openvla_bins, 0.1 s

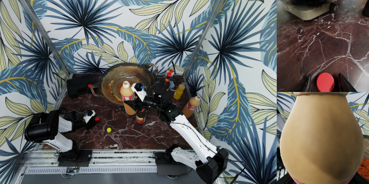R -50 27 664, -91 -19 37, 38 -72 57, 66. L -318 207 936, 69 -12 71, 60 65 -48, 46. Camera 902, 4 -59 -81

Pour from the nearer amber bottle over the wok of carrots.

127 122 130 128 129 128 71 128 128 128 128 127 128 131
